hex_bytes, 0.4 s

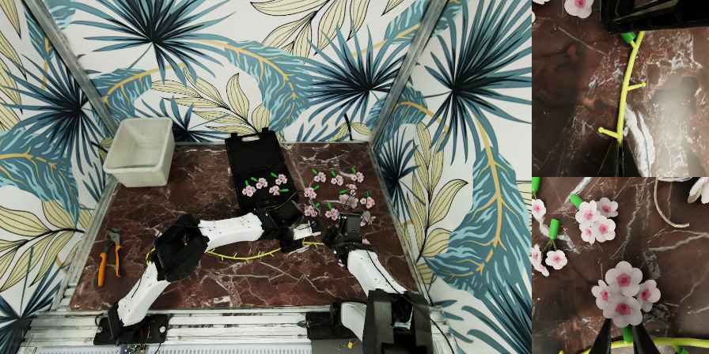R 239 850 369, -2 84 55, 78 35 -51, 20. L 125 866 357, 54 84 6, 13 -1 -99, 4. Camera 880, 1 80 60, 100 -1 0

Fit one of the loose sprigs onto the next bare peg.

A3E87061C7D979C73ECAB9BD7DE71F82691B838C83
